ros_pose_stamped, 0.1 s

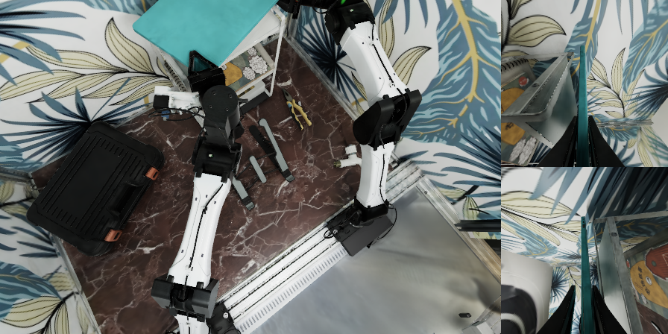R 612 -324 394, 69 73 1, -6 7 -100, 25. L 526 -79 390, 99 -16 1, -2 -3 100, 13. Camera 177 24 814, 20 -16 -97, -56 -83 2
right_pose: {position: {x: 0.6116, y: -0.3242, z: 0.3938}, orientation: {x: -0.642, y: 0.289, z: -0.232, w: 0.671}}
right_gripper: {position: 0.0252}
left_pose: {position: {x: 0.5259, y: -0.0792, z: 0.3901}, orientation: {x: 0.543, y: 0.446, z: 0.470, w: 0.535}}
left_gripper: {position: 0.0130}

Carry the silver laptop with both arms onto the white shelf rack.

right_pose: {position: {x: 0.6024, y: -0.3624, z: 0.4029}, orientation: {x: -0.640, y: 0.285, z: -0.270, w: 0.660}}
right_gripper: {position: 0.0250}
left_pose: {position: {x: 0.5250, y: -0.0782, z: 0.3929}, orientation: {x: 0.537, y: 0.449, z: 0.471, w: 0.537}}
left_gripper: {position: 0.0080}
